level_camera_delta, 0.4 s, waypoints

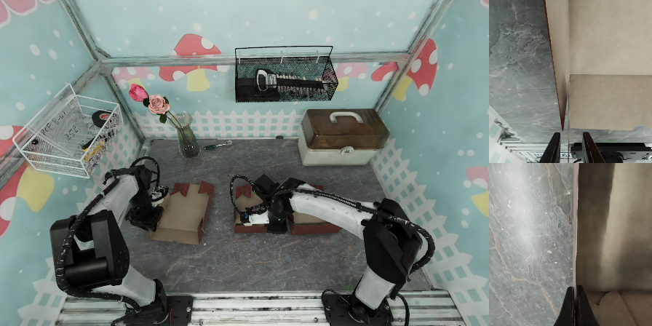R 92 731 290, -10 99 0, -2 0 100, 1. L -332 719 281, -7 97 -21, 99 5 -13, 19. Camera 797, 0 78 62, 100 0 0

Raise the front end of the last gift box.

R502497494500500499499 L505469477515498492501
